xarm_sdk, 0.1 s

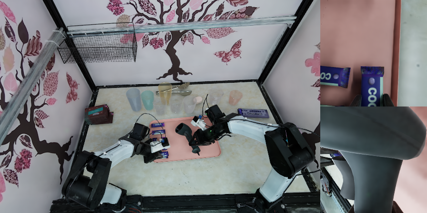R 262 -40 73, -13 69 -71, 27 -67 -69, 34. L 220 128 41, 10 -62 -78, -98 -19 3, 23. Camera -120 76 886, 60 5 -79, 2 -100 -5
right.set_servo_cartesian([261.9, -40.4, 73.2, -135.8, -5.7, 16.7])
right.set_gripper_position(316)
left.set_servo_cartesian([219.7, 127.7, 41.3, 178.0, -38.6, -77.5])
left.set_gripper_position(217)

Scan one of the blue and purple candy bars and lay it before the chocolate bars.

right.set_servo_cartesian([261.8, -40.4, 73.1, -135.8, -5.6, 16.6])
right.set_gripper_position(0)
left.set_servo_cartesian([233.3, 122.9, 74.6, 175.3, -44.2, -71.0])
left.set_gripper_position(117)
